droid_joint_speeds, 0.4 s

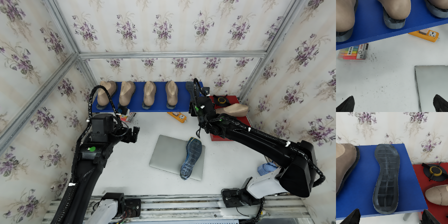R joints 37 88 71 -15 44 22, 402 -128 278, 92 -16 -37, -17 -99 0, 73. L joints -7 56 55 -37 12 8, 296 234 255, 75 -28 -59, -35 -94 1, 94. Camera -74 83 789, 64 -6 -76, -8 -100 1

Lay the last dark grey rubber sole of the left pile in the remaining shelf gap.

done
